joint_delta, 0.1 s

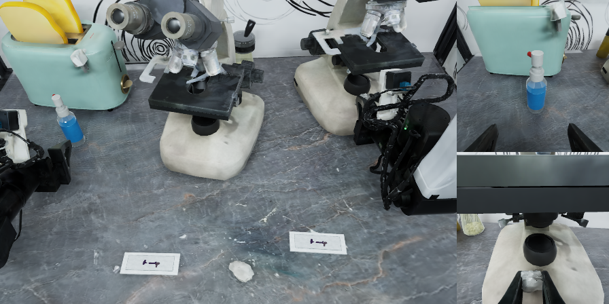R joints -1 124 37 83 -7 0, 479 -284 82, 99 12 -5, 12 -99 0, 23. L joints 8 105 18 74 12 3, 393 327 76, 97 -7 -23, -7 -100 1, 72. Camera -59 3 553, 66 -1 -75, -4 -100 -2

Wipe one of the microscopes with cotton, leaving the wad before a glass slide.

R507438488427486499493 L500500500500500500499
